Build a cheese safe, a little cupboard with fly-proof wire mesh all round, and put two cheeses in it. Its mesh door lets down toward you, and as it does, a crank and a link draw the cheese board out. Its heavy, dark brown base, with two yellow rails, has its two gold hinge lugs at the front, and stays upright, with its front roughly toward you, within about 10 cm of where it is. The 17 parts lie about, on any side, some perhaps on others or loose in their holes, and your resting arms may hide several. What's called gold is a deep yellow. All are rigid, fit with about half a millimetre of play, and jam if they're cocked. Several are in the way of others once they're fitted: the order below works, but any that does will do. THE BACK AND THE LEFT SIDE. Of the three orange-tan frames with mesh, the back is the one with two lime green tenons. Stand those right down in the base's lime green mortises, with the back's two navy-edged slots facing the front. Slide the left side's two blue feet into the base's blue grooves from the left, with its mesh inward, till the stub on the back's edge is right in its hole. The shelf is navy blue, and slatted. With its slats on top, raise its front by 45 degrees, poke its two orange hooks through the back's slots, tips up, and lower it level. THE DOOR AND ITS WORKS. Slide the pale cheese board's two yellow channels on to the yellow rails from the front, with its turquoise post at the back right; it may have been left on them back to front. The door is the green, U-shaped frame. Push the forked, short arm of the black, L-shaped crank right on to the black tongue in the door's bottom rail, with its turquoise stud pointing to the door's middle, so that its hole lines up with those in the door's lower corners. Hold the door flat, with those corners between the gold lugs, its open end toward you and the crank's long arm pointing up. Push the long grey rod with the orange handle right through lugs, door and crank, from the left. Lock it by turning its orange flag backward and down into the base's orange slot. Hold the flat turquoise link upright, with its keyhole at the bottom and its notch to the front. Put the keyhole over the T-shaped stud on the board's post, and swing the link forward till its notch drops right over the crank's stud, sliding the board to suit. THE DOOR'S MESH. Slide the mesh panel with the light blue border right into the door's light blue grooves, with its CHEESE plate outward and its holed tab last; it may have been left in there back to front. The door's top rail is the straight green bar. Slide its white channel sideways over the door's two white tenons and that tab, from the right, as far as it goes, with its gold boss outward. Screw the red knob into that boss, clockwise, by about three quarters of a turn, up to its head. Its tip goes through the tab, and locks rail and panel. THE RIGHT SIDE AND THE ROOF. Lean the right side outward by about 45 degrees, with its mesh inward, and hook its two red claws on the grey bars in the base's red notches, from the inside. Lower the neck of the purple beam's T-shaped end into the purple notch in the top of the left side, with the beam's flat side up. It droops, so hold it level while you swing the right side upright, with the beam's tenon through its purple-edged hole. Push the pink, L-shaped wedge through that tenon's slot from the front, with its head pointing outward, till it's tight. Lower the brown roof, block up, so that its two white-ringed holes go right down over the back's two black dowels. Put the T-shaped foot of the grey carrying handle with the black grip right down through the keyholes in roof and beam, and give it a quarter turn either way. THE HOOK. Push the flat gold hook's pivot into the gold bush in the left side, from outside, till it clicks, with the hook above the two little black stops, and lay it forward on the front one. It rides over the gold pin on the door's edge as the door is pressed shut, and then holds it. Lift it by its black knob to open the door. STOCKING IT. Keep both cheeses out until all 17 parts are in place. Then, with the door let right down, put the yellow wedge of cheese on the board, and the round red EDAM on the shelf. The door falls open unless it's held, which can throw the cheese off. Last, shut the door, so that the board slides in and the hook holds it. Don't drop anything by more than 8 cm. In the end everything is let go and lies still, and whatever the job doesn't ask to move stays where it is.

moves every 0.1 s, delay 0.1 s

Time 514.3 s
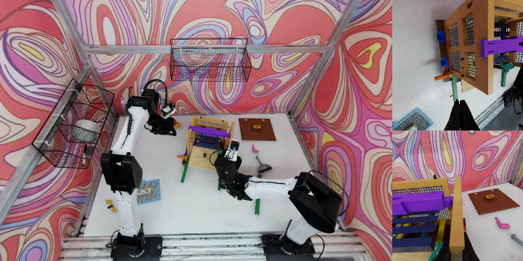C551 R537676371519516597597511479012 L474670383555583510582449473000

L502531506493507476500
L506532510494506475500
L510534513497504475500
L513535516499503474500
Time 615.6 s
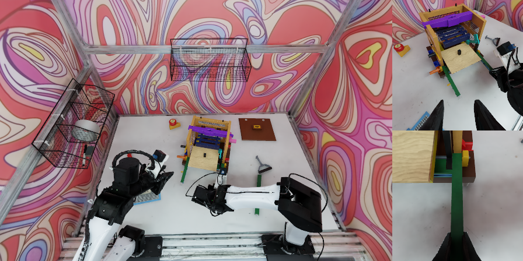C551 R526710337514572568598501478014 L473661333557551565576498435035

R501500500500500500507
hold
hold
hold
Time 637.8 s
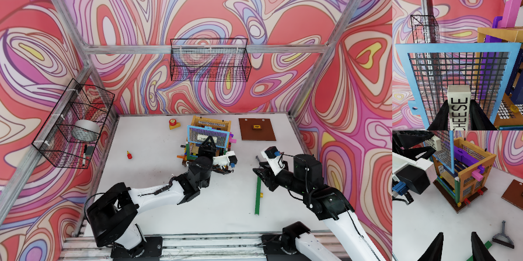C551 R556660336444552565577502564035 L513655366520503598497600497024

L501502503502501498490
L501504503
L501506504
L500503503
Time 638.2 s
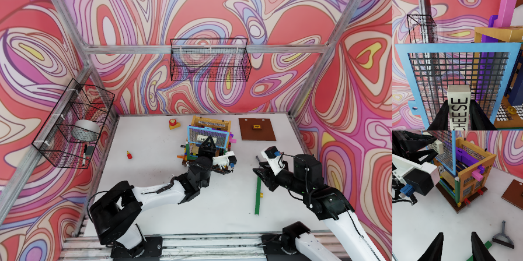C551 R556660336444552565577502564035 L513657367521503598497600497024

L500499502502500498490
L500496501502500497490
L500495501502500497490
L500495501
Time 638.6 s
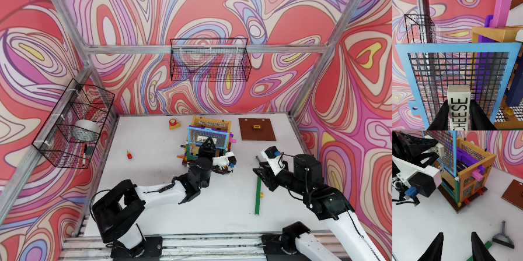C551 R556660336444552565577502564035 L513659367520503598498600497024

L500496501
L500497501
L500498501
hold
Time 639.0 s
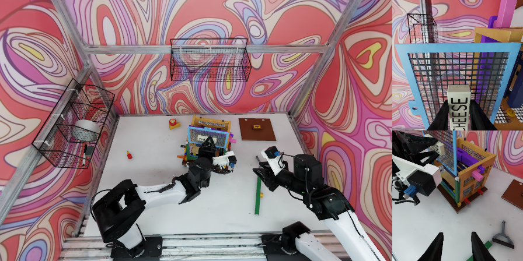C551 R556660336444552565577502564035 L513658367520501598499600499024

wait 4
L500501500
L500502500
L500503500
L500504500
L500505499
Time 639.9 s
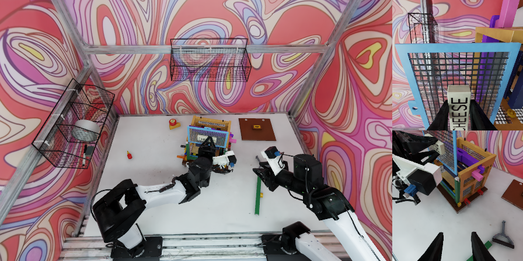C551 R556660336444552565577502564035 L513658368520501598500600499024

L500505499
L500504499
L500504499
L500503499
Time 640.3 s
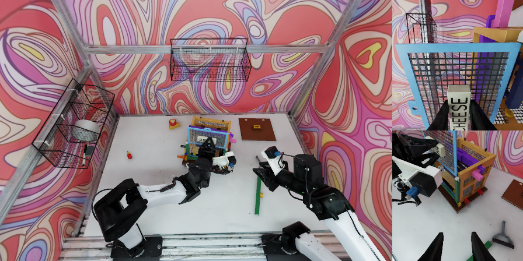C551 R556660336444552565577502564035 L513659368520501598500600499024

L500504499
L500504499
L500504499
L500504499
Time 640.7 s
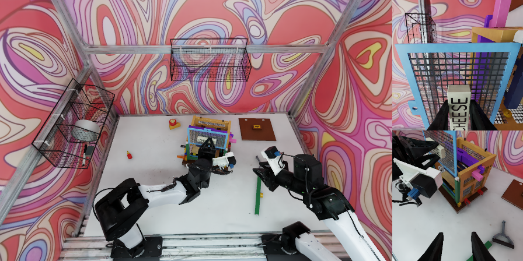C551 R556660336444552565577502564035 L513660368520501598500600499024

L500504499
L500504499
L500504499
L500504499
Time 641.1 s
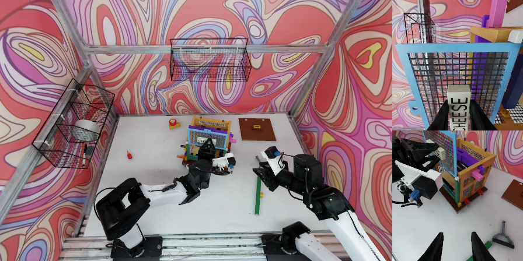C551 R556660336444552565577502564035 L513661368520501598500600499024

L500503499
L500504499
L500504499
L500504499
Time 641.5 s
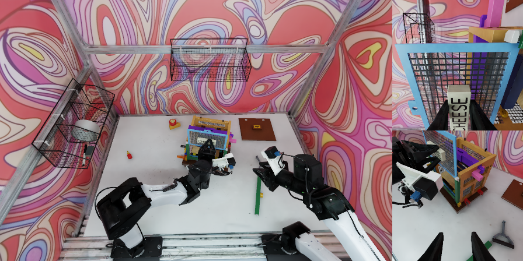C551 R556660336444552565577502564035 L513662368520501598500600499024

L501504499
L501504499
L500503499
L500503499
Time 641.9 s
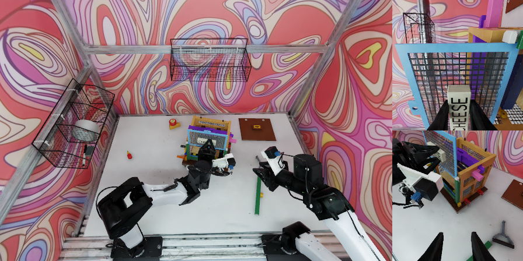C551 R556660336444552565577502564035 L513663368520501598500600499024

L500503499
L500503499
L500503499
L500503499
L501503500
L500503500
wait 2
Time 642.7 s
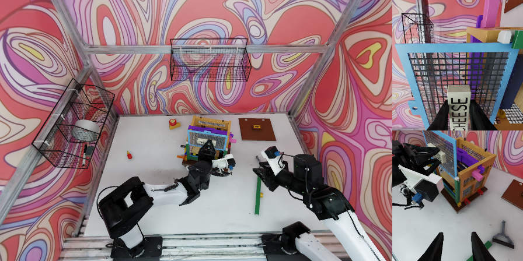C551 R556660336444552565577502564035 L513664368521501598500600499024

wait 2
L500502499499501501490
L501507498
L502510498
L502508498
L502508500500501501490
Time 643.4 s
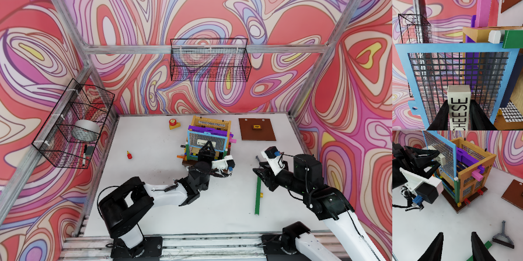C551 R556660336444552565577502564035 L513666367521503598499600498024

L501508500500500501490
L500511500499500502490
L500513499
L500515499
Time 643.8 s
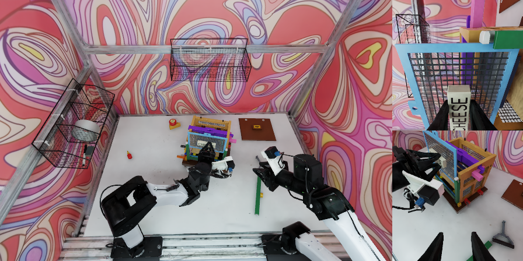C551 R556660336444552565577502564035 L513667367521502598499600498024

L500519500
L500518500
L500518500
L500518499499500503490
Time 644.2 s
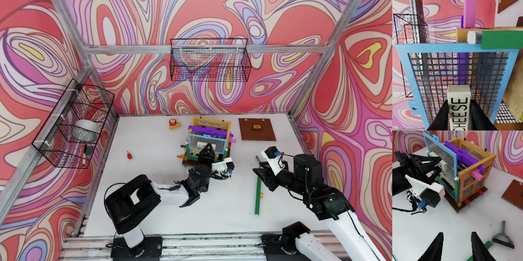C551 R556660336444552565577502564035 L513670367521502598499600498024

L500520499499500503490
L500518499
L499517499
L500517499
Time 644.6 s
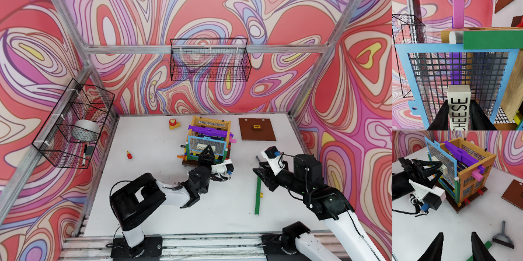C551 R556660336444552565577502564035 L513674367521502598499600498024

L500519499
L500517499498500503490
L499516499
L499517498
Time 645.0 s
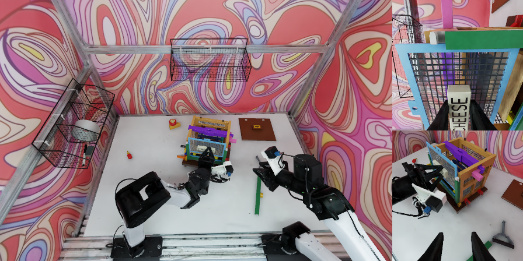C551 R556660336444552565577502564035 L513677367521502598499600498024

L499520498
L499519499
L500519499
L500519498
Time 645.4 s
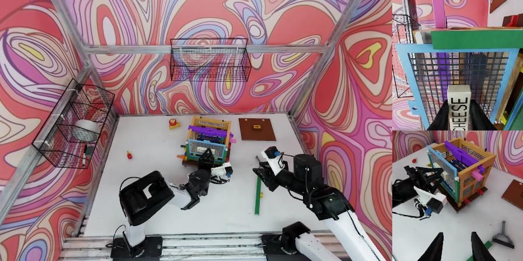C551 R556660336444552565577502564035 L513680367521502598499600498024

L500521498
L499518498
L499518498
L499518498
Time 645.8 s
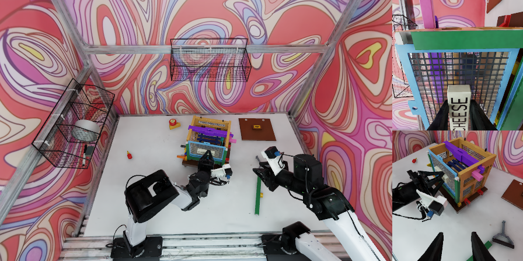C551 R556660336444552565577502564035 L513684367521502598499600498024

L499519498
L499519498
L499515498
L500512498
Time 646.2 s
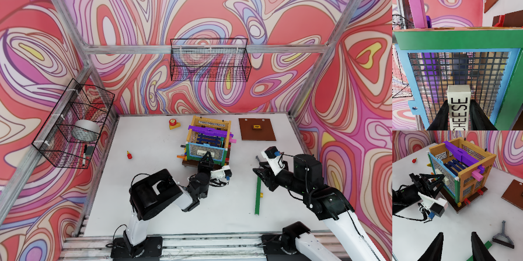C551 R556660336444552565577502564035 L513687367521502598499600498024

L500509498
L500505499499500501490
L500502499500500500490
L500502499
L500502499
L500502499
L500502499
hold
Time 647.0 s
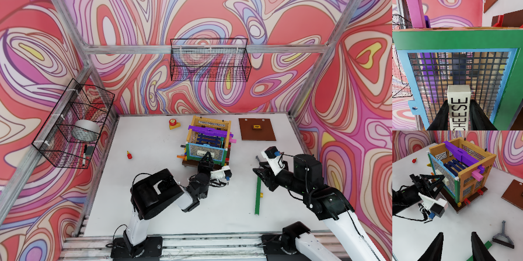C551 R556660336444552565577502564035 L513687367521502598499600498024

hold
hold
hold
hold
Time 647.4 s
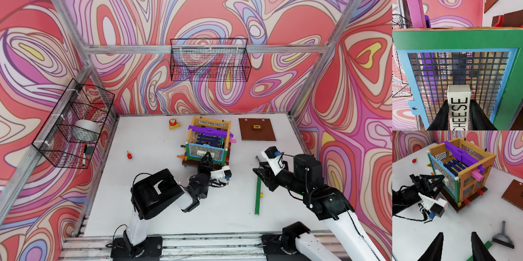C551 R556660336444552565577502564035 L513687367521502598499600499024

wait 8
R506511498498498494512 L501501499500500500526
R512521496497496487512 L501501499500500500526
R515527495495494483506 L497500485500500500522
R516530494494493482500 L491497473500500499500
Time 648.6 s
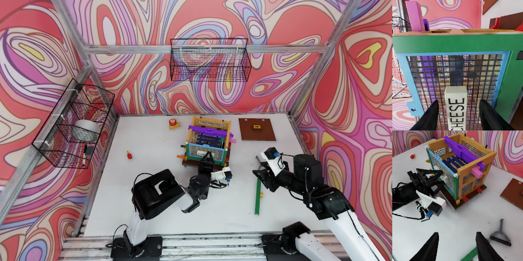C551 R559663336448557563576497565046 L514689366522503597498600498048

R515529493494492483500 L487493464500499498500
R517531491493489483500 L480477466497501489500
R519534490492487483500 L473465472494501482500
R514528490493489487500 L477469485495500483500
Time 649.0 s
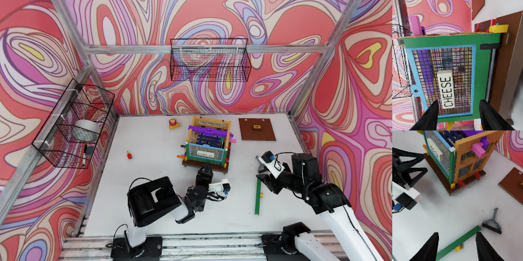C551 R564670335454567558572490569046 L510690353527507596498600494048

R514531488492486488500 L479478491491501484500
R516536486491484488500 L479491495487503486500
R513532488491487491500 L482497496488503491500
R513538485489484492500 L483493496488503489500
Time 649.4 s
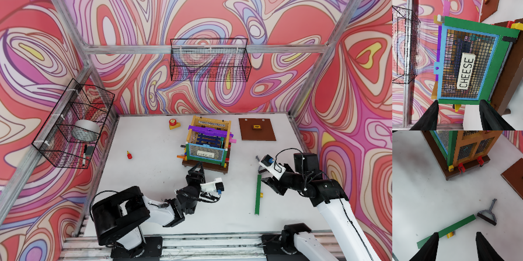C551 R570678335459576550564485575046 L503681349529508595516598487048

R513539483489482494500 L487497494485504490500
R513536484490484496500 L487499494486504492500
R512538483490482498500 L486496493486503490500
R512539482491480500500 L486501492484503491500
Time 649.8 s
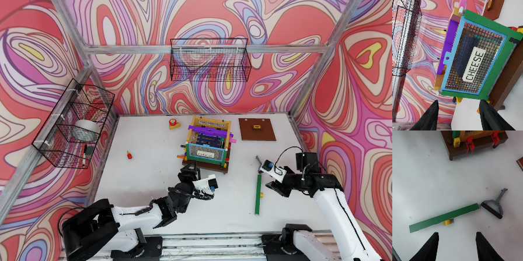C551 R576690333460584536552488585046 L498676347533514593529593476048

R512536482492481502500 L486501493485503492500
R512537482493480505500 L486497493485502490500
R511536482495479508500 L487495493485502489500
R510535483496480509500 L489493494486502489500
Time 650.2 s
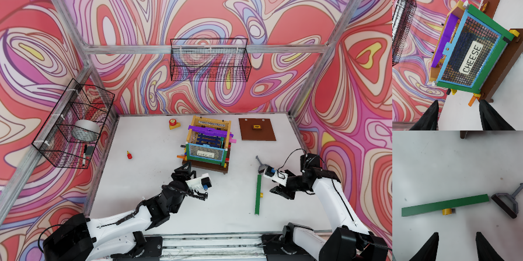C551 R584701332456587524540495591046 L493677344536524590537585463048

R502522485498484508500 L488486493484501486500
R495509489500488506500 L486484492483501485500
R491501490501493505500 L484483490481501483500
R491500490499496505500 L484485488480501483500
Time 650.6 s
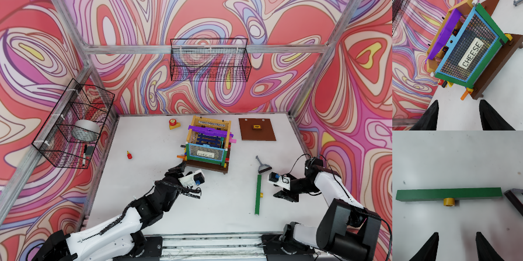C551 R587707331452586519530496595046 L489674343539530587547575453048

R491500489497498505500 L485488486478501483500
R491501489496498505500 L486489485478501483500
R492501489496499505500 L485488485478500482500
R493501490496500504500 L485487484479500482500
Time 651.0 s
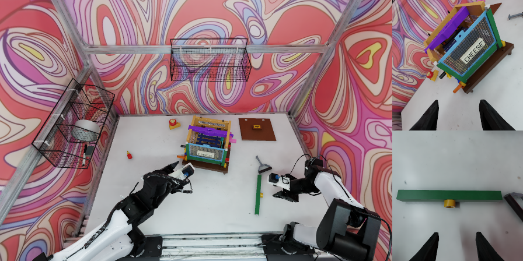C551 R586707330450585518527495596046 L483670341543539582560555442048

R495501493497500503500 L486486484479500481500
R498500496 L488485483479500481500
L494487485485501486500
L496487485487501487500
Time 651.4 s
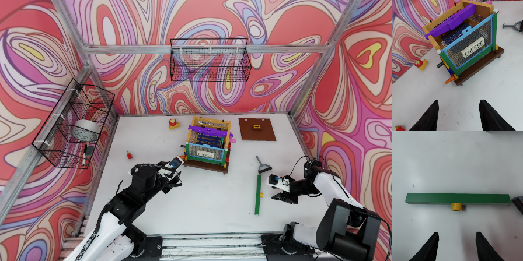C551 R584707328447583516527499596046 L477667339546546576571532437048

L495486485488501488500
L493485487489500488500
L495484490493501490500
L497485490494501491500
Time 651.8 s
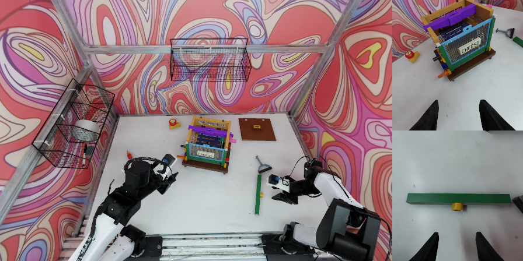C551 R584707328447583516527499596046 L475665336550551570576514436048

L497485490495501491500
L495482491495500491500
L495481491495500490500
L496482491496501492500
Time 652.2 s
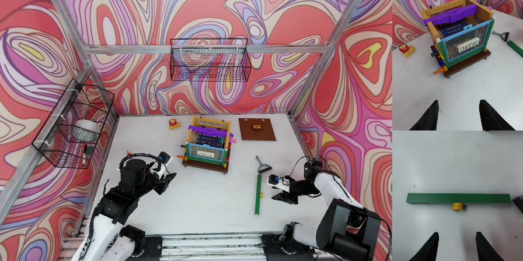C551 R584707328447583516527499596046 L473665335552552568577505437048

L499484491498502494500
L501487492500503496500
L502488494501502497500
L500487495502502498500
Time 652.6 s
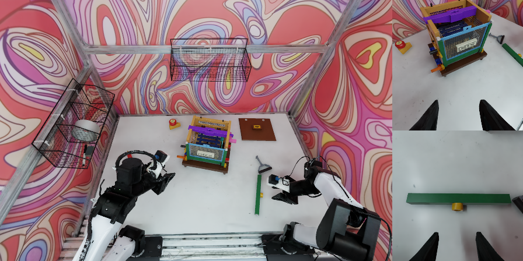C551 R584707328447583516527499596046 L473664334554553565578499437048

L500487496502501498500
L500487497503501498500
L500488498503501499500
L499492498
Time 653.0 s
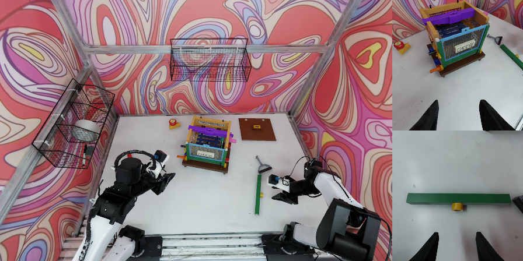C551 R584707328447583516527499596046 L473662333555552565577498436048

L499496499
hold
hold
hold
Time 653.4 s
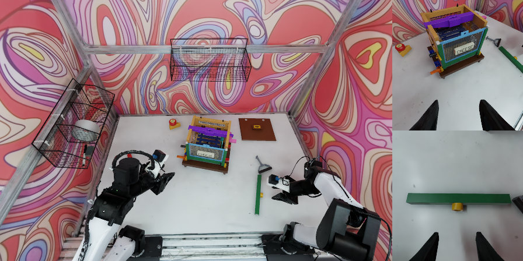C551 R584707328447583516527499596046 L473661333556551566577498436048

hold
R493511503499500500500
R488519505
R484524505498500501500
R489518506
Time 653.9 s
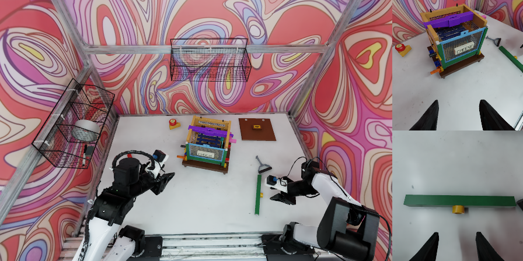C551 R582710328447583514526500597046 L473661333556551566577498436048

R492514509
R492512509
R491512507
R491511506
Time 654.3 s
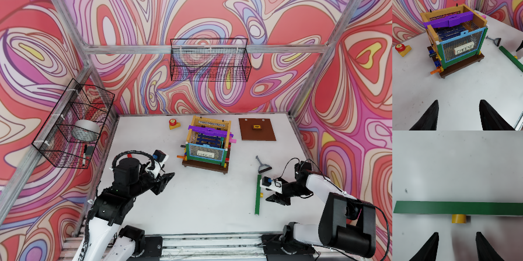C551 R580715329447584513526501597046 L473661333556551566577498436048

R493509506
R494506504
R494506504
R494507503
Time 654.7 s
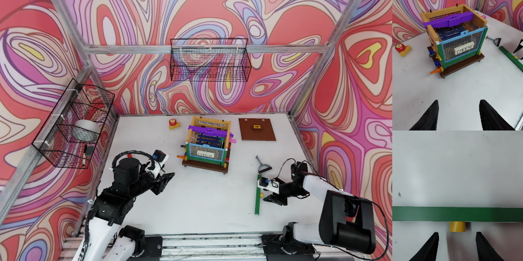C551 R578718330447584514527501596046 L473661333556551566577498436048

R493508503
R493507502
R495504503
R496502502
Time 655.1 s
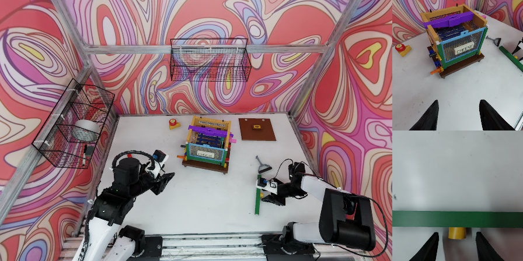C551 R577719330447584514527501596046 L473661333556551566577498436048

R497501501
R497501500
R497501500
R497501500
R497501500
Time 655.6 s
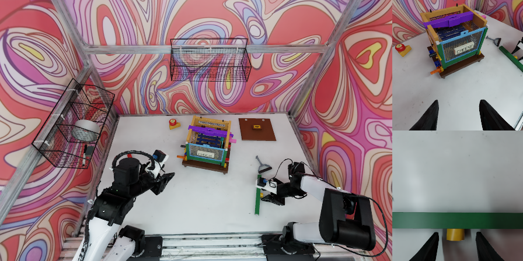C551 R577720331447584515527500596046 L473661333556551566577498436048

R498501500
hold
hold
hold
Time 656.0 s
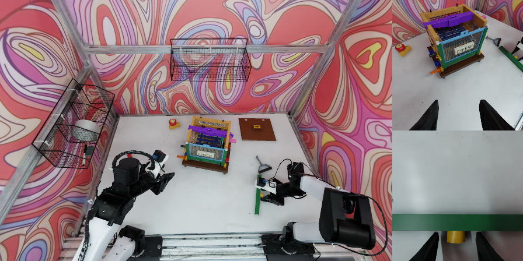C551 R576720331447584514527501596046 L473661333556551566577498436048

hold
R499500499500500500460
R500500500500500500460
R500500500500500500476
